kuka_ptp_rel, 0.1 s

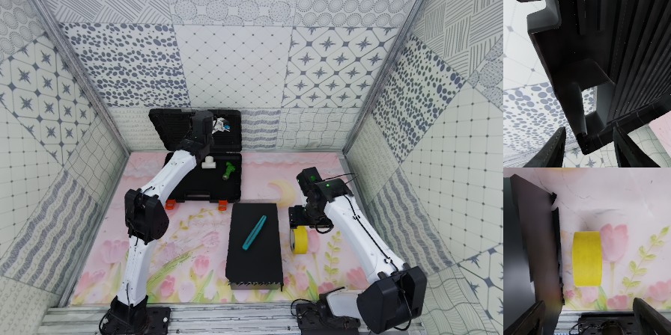R joints 14 78 73 -78 2 15, 242 -243 181, 12 0 -99, -1 -100 0, 79. L joints -24 135 131 -11 -44 87, 642 155 302, 92 35 -20, -23 4 -97, 45. Camera -89 -39 894, 63 -3 -78, -3 -100 2

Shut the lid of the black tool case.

R: GRIP(80.0)
L: PTP_REL {A1 -0.03, A2 0.06, A3 -0.05, A4 0.14, A5 -0.12, A6 0.13}
L: GRIP(46.0)
